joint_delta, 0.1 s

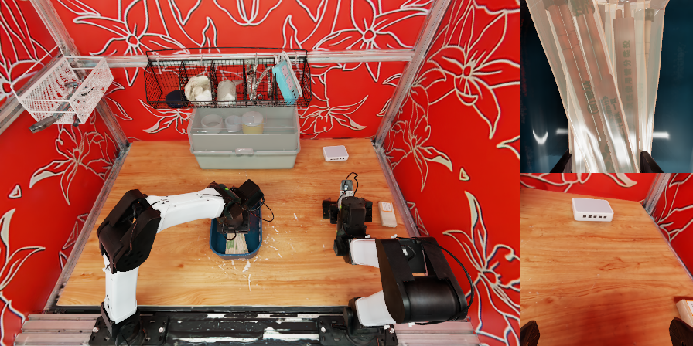R joints 3 83 19 38 17 -6, 364 -337 86, 88 -25 -41, -17 -96 22, 97. L joints -46 116 80 -47 -11 -47, 299 38 24, 22 4 -97, 3 -100 -4, 48. Camera -119 -67 805, 65 2 -76, 1 -100 -2

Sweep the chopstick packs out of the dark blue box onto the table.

L500486506500500500456
